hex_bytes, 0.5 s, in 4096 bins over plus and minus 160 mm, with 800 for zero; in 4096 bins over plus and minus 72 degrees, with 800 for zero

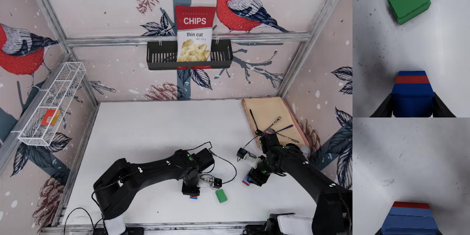R 326 824 348, -15 98 13, 64 0 77, 63. L 62 827 289, 18 98 -3, -16 0 -99, 47. Camera 885, -1 77 64, 100 2 0

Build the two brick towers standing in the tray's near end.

84C8497EF80E8107FCC0E7FA8057FE800800800F5F
